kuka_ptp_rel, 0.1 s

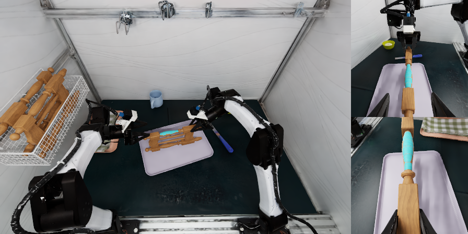R joints 18 131 125 -78 -53 -83, 393 -31 170, -20 77 -61, 97 25 -1, 26. L joints 6 88 65 -37 75 58, 335 181 245, 24 -95 -22, -97 -25 1, 57. Camera -58 59 795, 64 -1 -77, -2 -100 0

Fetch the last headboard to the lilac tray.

R: PTP_REL {A1 0.05, A2 -0.31, A3 -1.98, A4 1.51, A5 0.52, A6 -0.30}
R: GRIP(0.0)
L: GRIP(58.2)
